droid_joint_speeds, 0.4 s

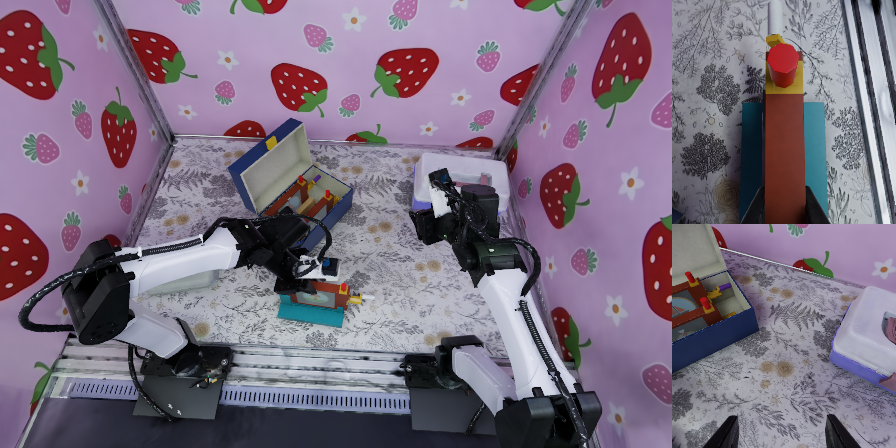R joints 8 51 48 -31 -14 -9, 292 -227 250, 77 34 -54, 40 -92 0, 52. L joints -49 82 55 -39 22 42, 156 19 122, -6 -53 -85, -99 12 -1, 20. Camera -194 -42 911, 56 1 -83, 4 -100 1

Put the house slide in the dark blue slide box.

[0.00, 0.00, 0.00, 0.00, 0.00, 0.00, 0.44, -0.01, -0.01, 0.50, -0.50, 0.00, -0.01, 1.00]
